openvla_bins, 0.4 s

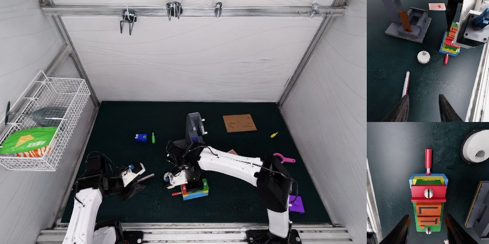R 36 265 812, 0 64 76, -20 -75 63, 50. L -175 243 776, 66 13 74, 49 68 -55, 46. Camera 877, 1 -64 -77

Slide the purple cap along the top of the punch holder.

174 105 124 127 142 152 151 128 128 128 128 128 128 126
